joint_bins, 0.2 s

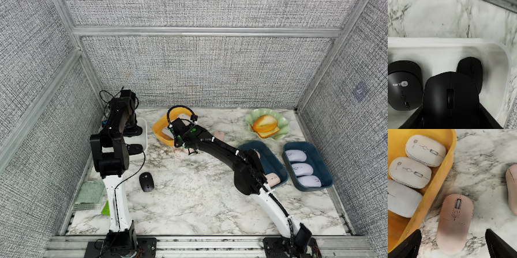R joints 48 149 139 -53 30 52, 464 78 76, 63 -6 -77, -19 -98 -9, 79. L joints 5 133 121 -64 -11 -94, 503 383 95, 22 22 -95, 95 16 26, 59. Camera -130 69 881, 63 -1 -77, 0 -100 1

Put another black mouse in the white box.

125 124 114 143 123 119 220 128 129 129 128 128 128 111
